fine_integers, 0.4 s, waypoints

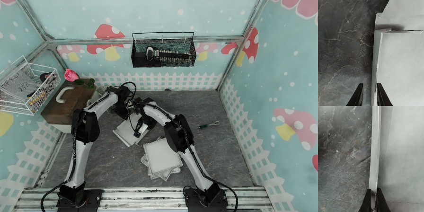R 374 -11 26, -1 0 -100, 56 83 -1, 7. L 454 155 30, -1 0 -100, -60 -80 1, 18. Camera -53 -79 796, 62 0 -78, 0 -100 0
37413,-1076,2622,-9251,-29963,107,699,45437,15489,2970,29731,-9974,-124,1816

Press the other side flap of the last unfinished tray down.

37406,-1082,2622,-9254,-29974,136,290,44773,15062,2070,29752,-9915,-239,417
